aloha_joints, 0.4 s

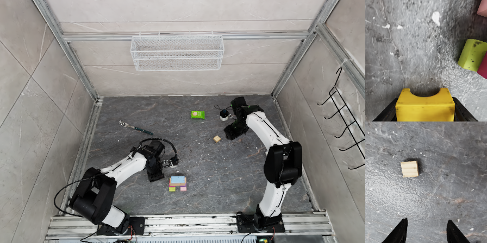R joints 11 111 92 -63 -3 -21, 397 -222 102, 13 8 -99, 53 -85 0, 48. L joints -29 89 48 -42 7 46, 230 153 26, 4 -16 -99, -97 -25 1, 58. Camera -86 39 964, 55 -1 -83, -2 -100 0
[-0.509, 1.560, 0.837, -0.731, 0.116, 0.807, 0.62, 0.192, 1.942, 1.608, -1.092, -0.051, -0.371, 0.52]

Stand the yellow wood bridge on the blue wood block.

[-0.511, 1.535, 0.873, -0.792, 0.108, 0.792, 0.39, 0.192, 1.942, 1.608, -1.092, -0.051, -0.371, 0.53]
